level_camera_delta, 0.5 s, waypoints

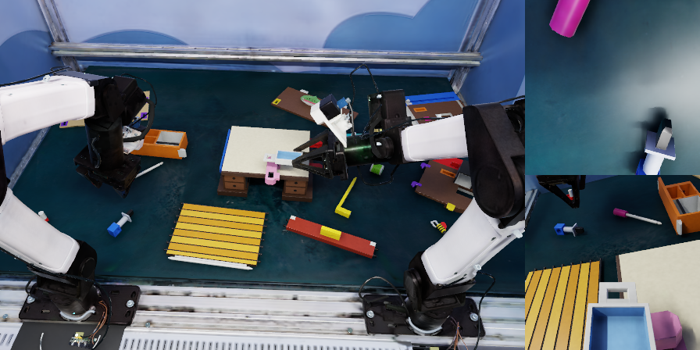R 75 548 549, -96 27 10, 15 19 97, 33. L -307 605 521, -21 98 5, 92 21 -32, 54. Camera 686, 0 74 68, 100 0 0

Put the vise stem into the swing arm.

R501502490515495501467 L498495455471513491501
